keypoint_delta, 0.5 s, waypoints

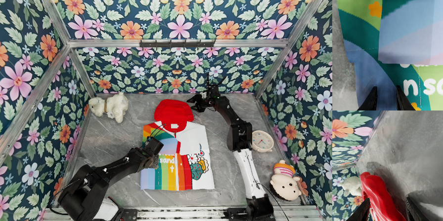R 159 869 723, -73 58 37, 50 82 -29, 54. L -83 869 342, 2 93 36, 100 1 -8, 27. Camera 902, 0 79 61, 100 0 0

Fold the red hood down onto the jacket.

R495505482487461496484479525 L501500499475499502528500498
